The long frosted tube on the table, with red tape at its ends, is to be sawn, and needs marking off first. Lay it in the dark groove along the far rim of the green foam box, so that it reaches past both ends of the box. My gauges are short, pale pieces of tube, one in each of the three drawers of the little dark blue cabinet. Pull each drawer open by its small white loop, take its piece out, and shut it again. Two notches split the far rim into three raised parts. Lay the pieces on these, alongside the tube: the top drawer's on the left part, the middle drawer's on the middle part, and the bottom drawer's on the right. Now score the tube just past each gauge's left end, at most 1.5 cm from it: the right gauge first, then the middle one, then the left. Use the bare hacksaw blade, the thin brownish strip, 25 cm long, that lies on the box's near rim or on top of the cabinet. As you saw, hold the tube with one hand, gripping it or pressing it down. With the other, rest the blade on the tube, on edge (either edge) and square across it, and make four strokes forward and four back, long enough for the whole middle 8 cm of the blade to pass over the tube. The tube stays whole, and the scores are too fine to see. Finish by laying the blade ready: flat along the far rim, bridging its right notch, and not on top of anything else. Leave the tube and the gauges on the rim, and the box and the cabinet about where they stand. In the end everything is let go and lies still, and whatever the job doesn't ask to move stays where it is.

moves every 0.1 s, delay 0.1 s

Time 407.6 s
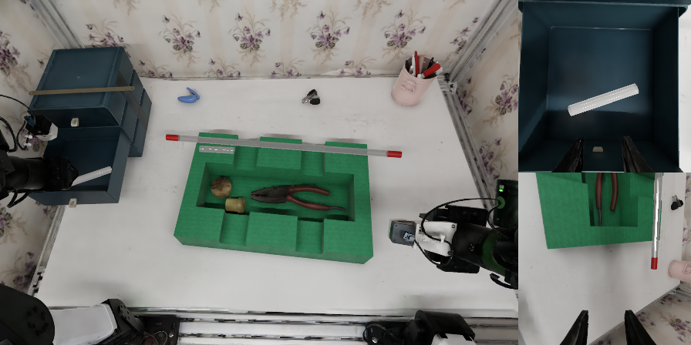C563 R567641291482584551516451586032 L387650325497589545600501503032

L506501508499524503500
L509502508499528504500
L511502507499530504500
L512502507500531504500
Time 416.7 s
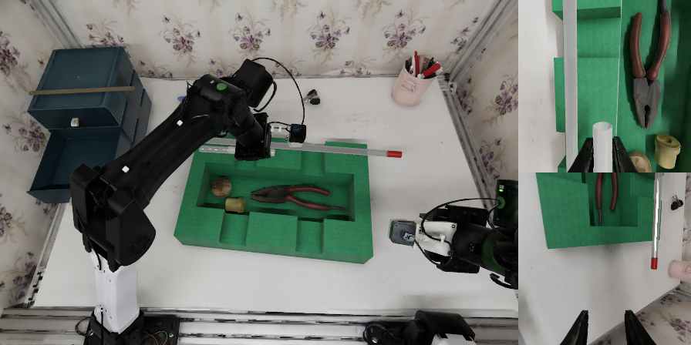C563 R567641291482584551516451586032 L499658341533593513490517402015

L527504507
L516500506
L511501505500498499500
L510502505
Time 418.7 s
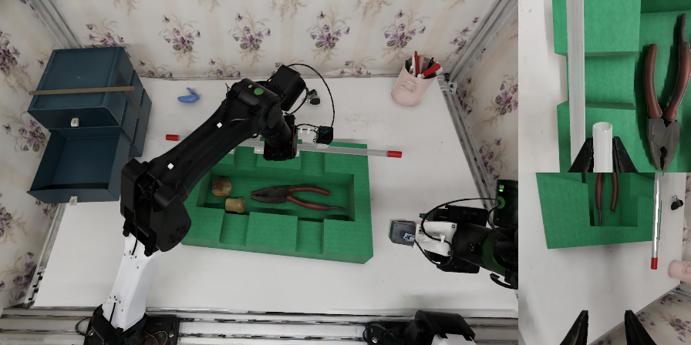C563 R567641291482584551516451586032 L512664344534593513489517402015

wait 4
L501503500
L502507500
L503511499
L503515498
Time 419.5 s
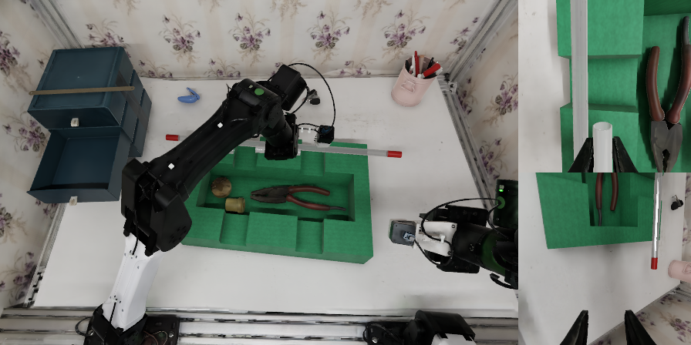C563 R567641291482584551516451586032 L513664345535593514489519402015

L501515497
L499511498
L498511498
L498512497
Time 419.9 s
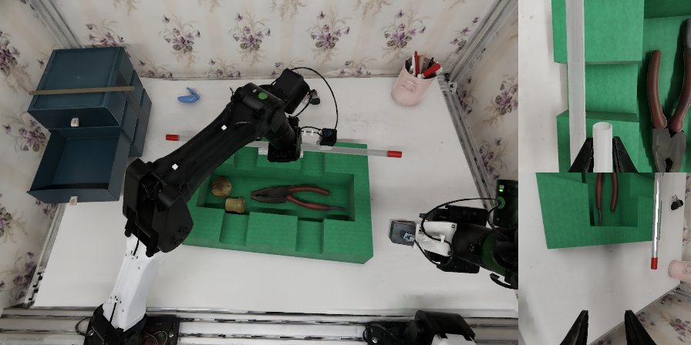C563 R567641291482584551516451586032 L515666344536592514488519403015

L497512497
L497509497
L497507498
L497507497
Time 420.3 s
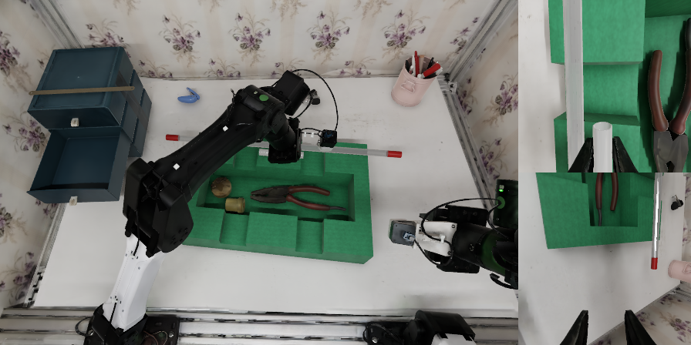C563 R567641291482584551516451586032 L515667344535592514488519403015

L496507497498499501514
L496508497498499501511
L497506497498500501507
L498502498
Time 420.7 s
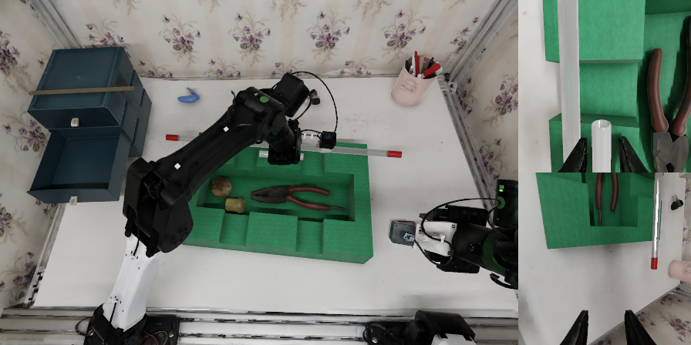C563 R567641291482584551516451586032 L515668344535593513489518402026

L498502498
L498502498
L498498500
L498494501
L498481501
L498469501
L485465495501496498500
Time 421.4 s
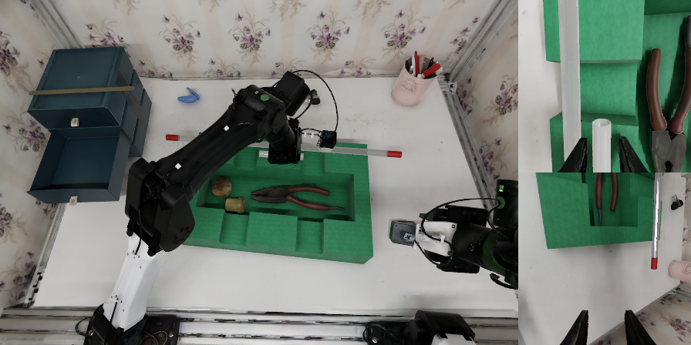C563 R567641291482584551516451586032 L515665345535593513489518402026

L470470487501492496500
L462476483500490496500
L464466492506487490500
L469461499511485486500
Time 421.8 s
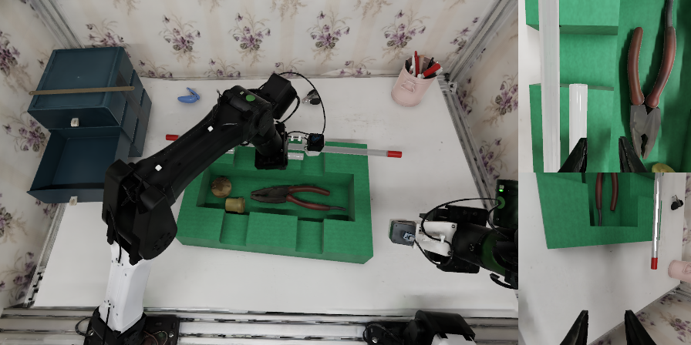C563 R567641291482584551516451586032 L503664338532594511497513401026

L469466496511485486500
L470469497511484485525
L471470498511484485525
L470472497511484485514
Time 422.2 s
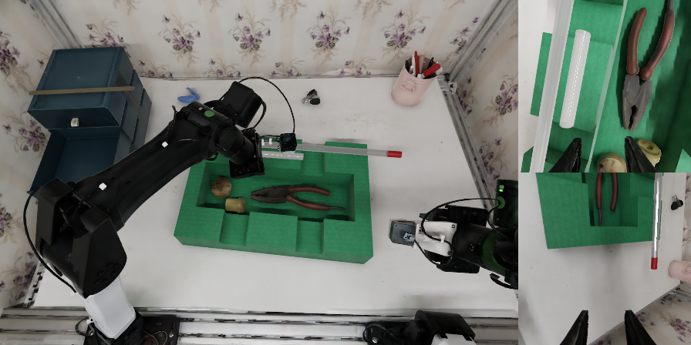C563 R567641291482584551516451586032 L490661333536591521514517403050

L470471497511484485500
L469471497511484485500
L470472497510485486500
L469473496510485486500
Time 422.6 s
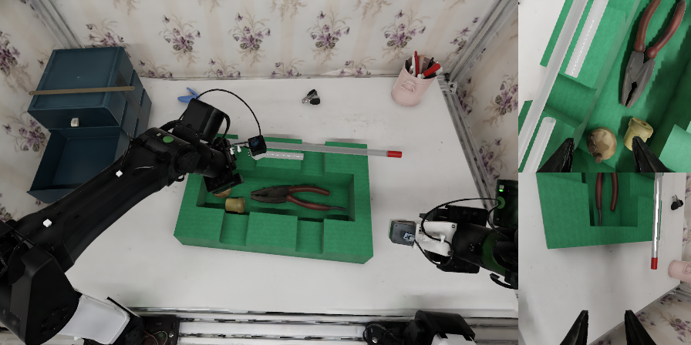C563 R567641291482584551516451586032 L477659329540586533533520408050

L468474495510485486500
L467475493509485487500
L467474493510485487500
L467475493510485487500
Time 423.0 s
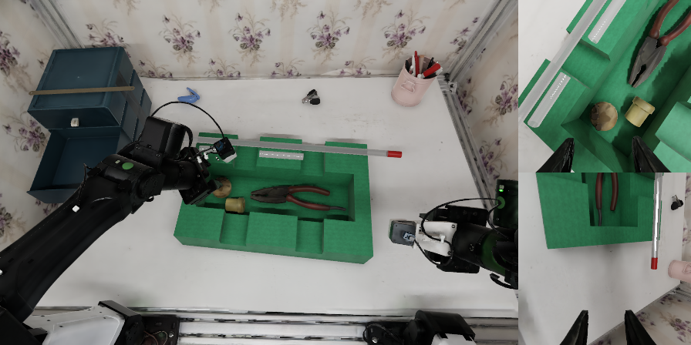C563 R567641291482584551516451586032 L464656325541580544551520416050

L467477492509485488500
L466478492509486488500
L466478492509486488500
L466479491508486488500
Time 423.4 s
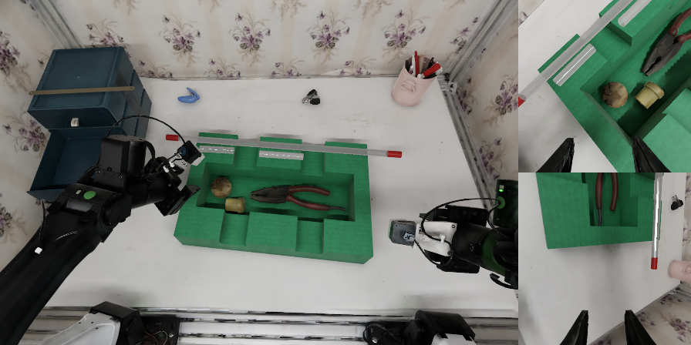C563 R567641291482584551516451586032 L452654321539575553565518426050

L466479489508487489500
L466480488508487489500
L467483487508488490500
L467485485507488490500
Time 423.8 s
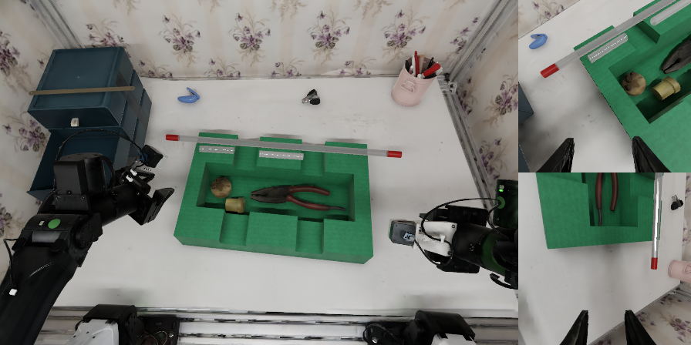C563 R567641291482584551516451586032 L437651318534567566581515443050

L467486484506489490500
L468487483506489490500
L469490483506490491500
L470494483507491492500
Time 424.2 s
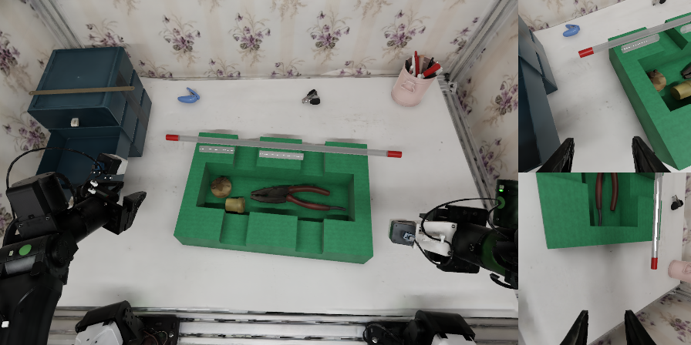C563 R567641291482584551516451586032 L423649313527561575592508461050

L470496484508491494500
L471499485510492495500
L471500487511492497500
L471501489512492499500
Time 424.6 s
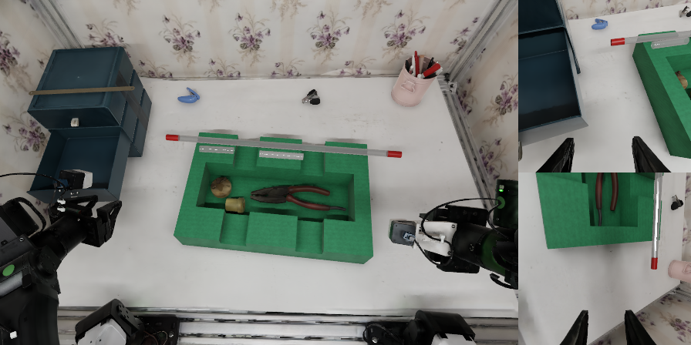C563 R567641291482584551516451586032 L411652309518557580597502476050

L469499492514492501500
L467498494515492503500
L466497495515492504500
L465499504514493505500
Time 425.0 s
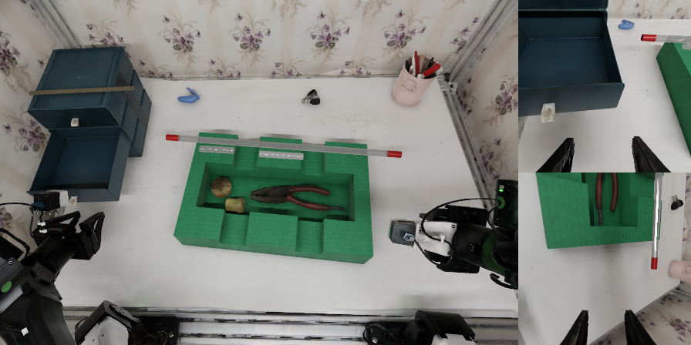C563 R567641291482584551516451586032 L399658304506550586600497495050

L465502512513493505500
L467501517513494506500
L472494528512495507500
L476486540511497509500
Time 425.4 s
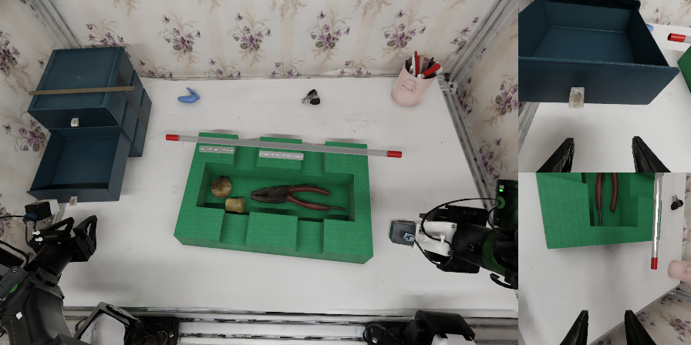C563 R567641291482584551516451586032 L391667307501546589600492503050

L480482547509498510500
L480481549508497510500
L478477550508495510500
L476471551509495510500
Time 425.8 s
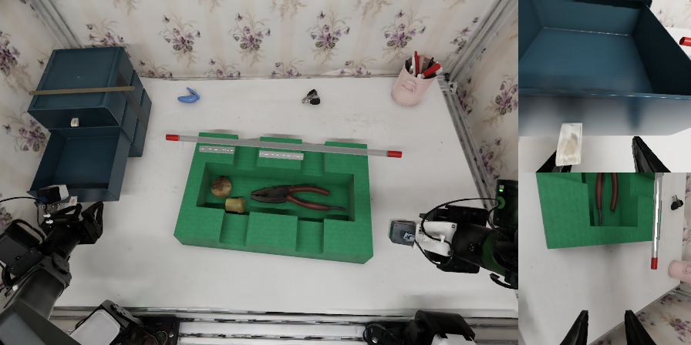C563 R567641291482584551516451586032 L392670318504546589600492500050

L476468554510495510500
L477468555510495510500
L479469554510496509500
L480470554509496508500
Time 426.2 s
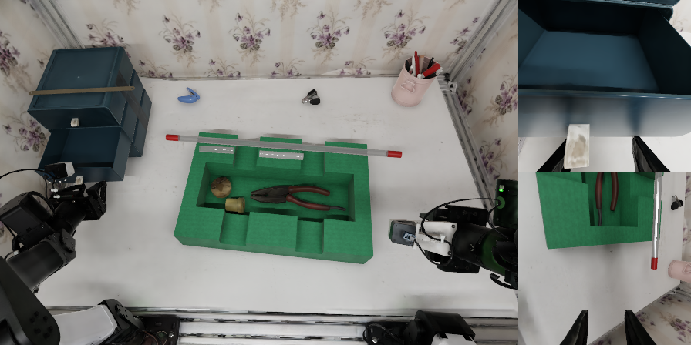C563 R567641291482584551516451586032 L390670334502546589600494501050

L481471552509496507500
L484472548509496507500
L486473538508497507500
L487474533508497506500
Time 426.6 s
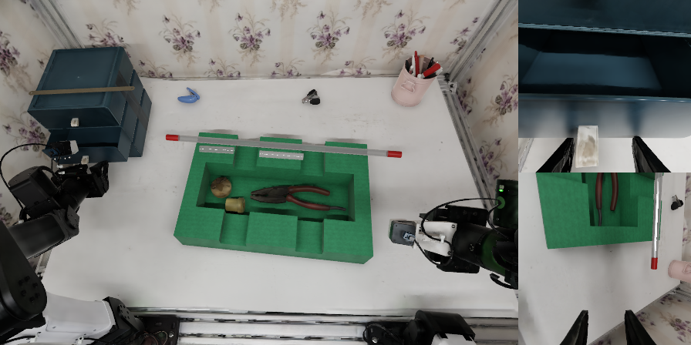C563 R567641291482584551516451586032 L388670345501545589600496502050

L487475530508497505500
L488476528507498505500
L490477522507498505500
L490477520507498505500
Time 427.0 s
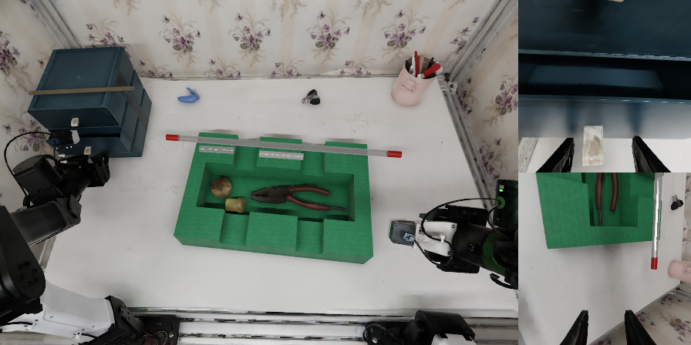C563 R567641291482584551516451586032 L387669351499545590600497503050

L492479519507499505500
L492479520507499505500
L492478521507499504500
L492478521507499504500
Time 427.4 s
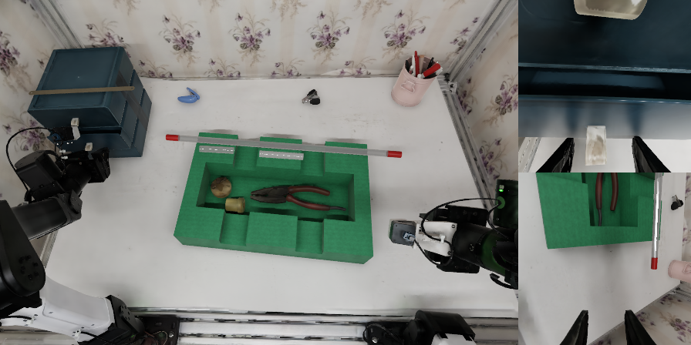C563 R567641291482584551516451586032 L387669354498544590600497503050

L492478520506499504500
L492478516506499505500
L493478513506499504500
L494480511506499504500
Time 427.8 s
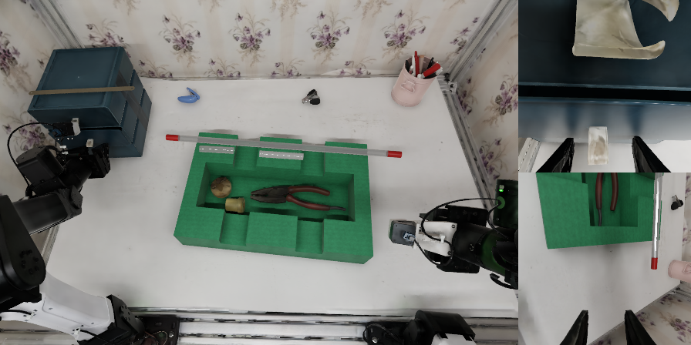C563 R567641291482584551516451586032 L386668356498544590600497504050

L494481511506499504500
L494481511506499504500
L495482510505500504500
L496486507504500503500
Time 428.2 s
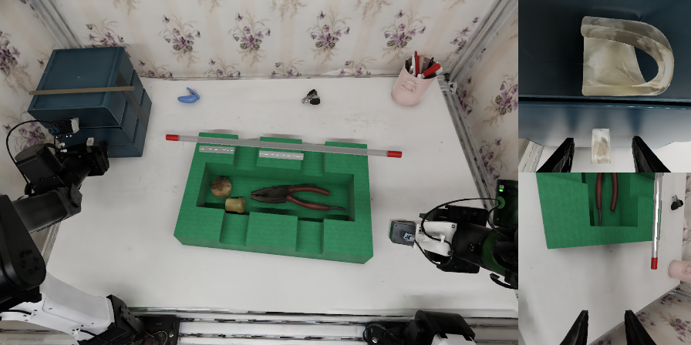C563 R567641291482584551516451586032 L385666358497542591600499504050

L498492504503500502500
L500497501
L500497501
L500497501
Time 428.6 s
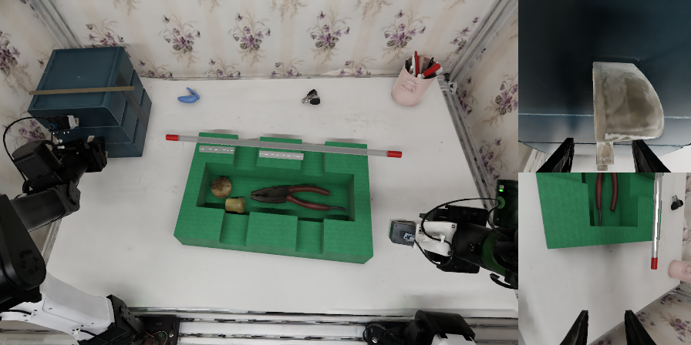C563 R567641291482584551516451586032 L385664359496540592600500504050

L500497501
L500498501
L500498501
hold
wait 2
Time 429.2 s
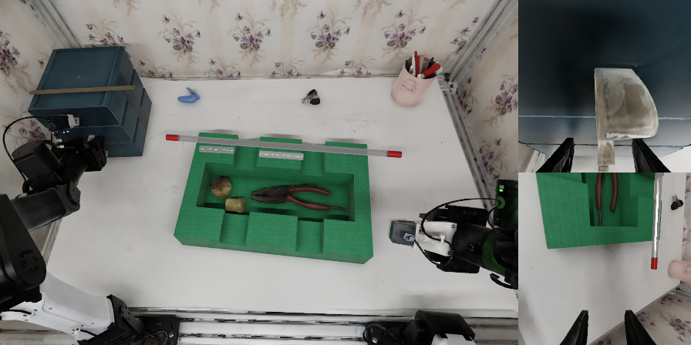C563 R567641291482584551516451586032 L385663360496539592600501504050

hold
L500502499
L501502499
L501515492
L500528485
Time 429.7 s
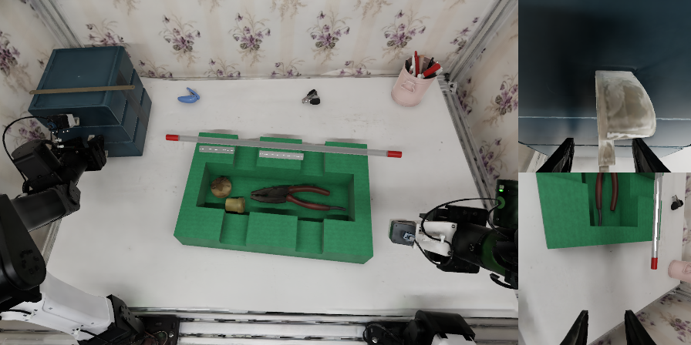C563 R567641291482584551516451586032 L385663360496537593600501504050

L500534482
L501541486497501498500
L499539492
L499536501
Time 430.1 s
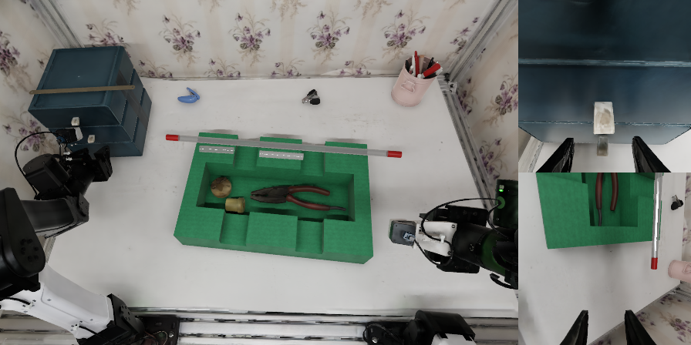C563 R567641291482584551516451586032 L385673357495537593600501505050

L499533506
L499519505
L499507504
L499498503
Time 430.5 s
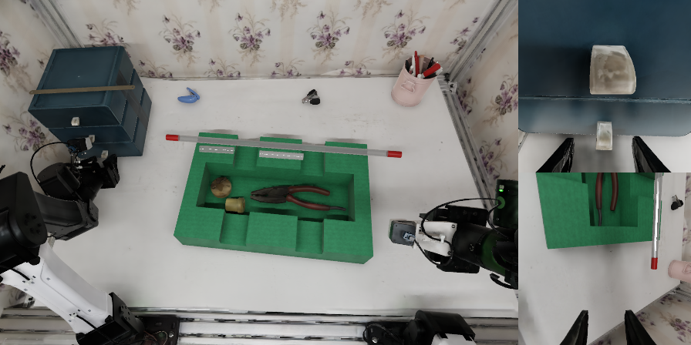C563 R567641291482584551516451586032 L385682357496539592600500505050

hold
L500503500498501499495
L500505499497501499495
L501505499497501499494
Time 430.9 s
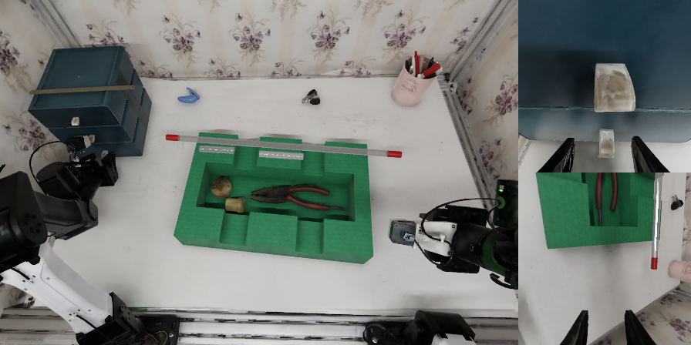C563 R567641291482584551516451586032 L384680358495536593600501505046

L502506498496501498494
L502506498497501498494
L502504498498501499494
L501501499499501500494
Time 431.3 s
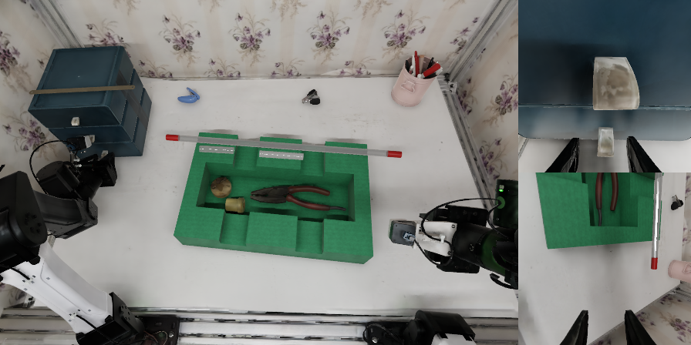C563 R567641291482584551516451586032 L385682358496539592600500504039

L501500500500501500494
L500499500500500500494
L500498500501500500494
L499498500501500500494
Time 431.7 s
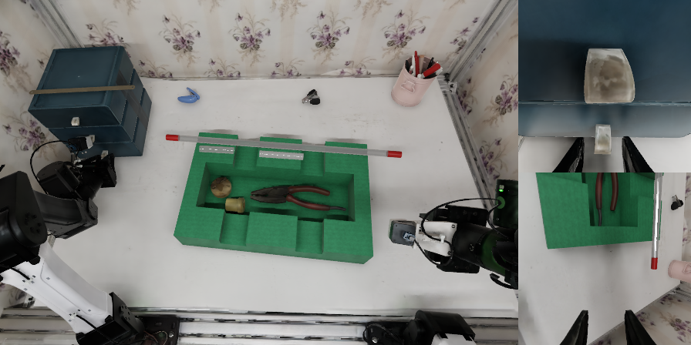C563 R567641291482584551516451586032 L385682358497540592600500503030

L499498501501500500494
L499498500501500500494
L499498501501499501494
L499498501501499501494
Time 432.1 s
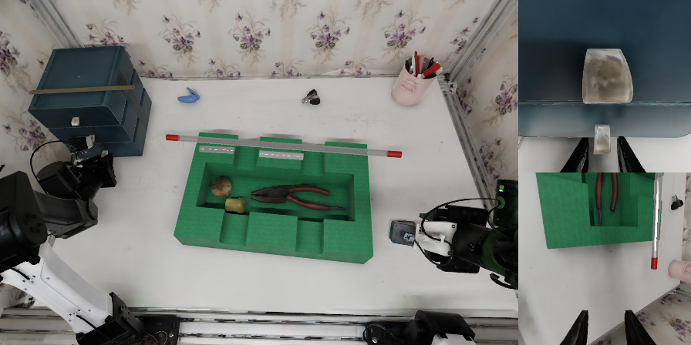C563 R567641291482584551516451586032 L385682358498540592600500503022

L499498500501499501494
L499498500501499501494
L499498500500499500494
L499499500500499500495
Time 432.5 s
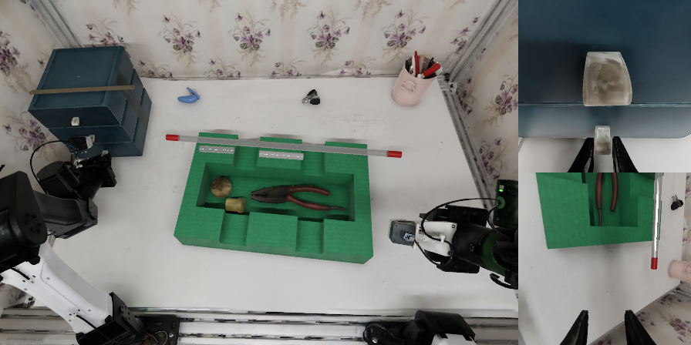C563 R567641291482584551516451586032 L385682358497539592600500503014

L499499500500500500495
hold
hold
L501500485500500500507
